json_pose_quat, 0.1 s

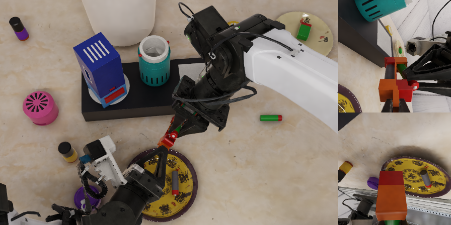R 253 -31 125, -27 50 -82, -45 -82 -35, 13. L 209 2 110, 85 -49 -17, -3 -38 92, 5. Camera 3 -2 745, 41 -2 -91, -1 -100 2
{"right": {"position": [0.253, -0.031, 0.125], "rotation": [0.228, -0.935, 0.194, 0.190], "gripper": 0.013}, "left": {"position": [0.209, 0.002, 0.110], "rotation": [0.491, 0.720, 0.261, 0.415], "gripper": 0.005}}

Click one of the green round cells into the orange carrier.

{"right": {"position": [0.255, -0.029, 0.120], "rotation": [0.211, -0.945, 0.213, 0.127], "gripper": 0.000}, "left": {"gripper": 0.000}}
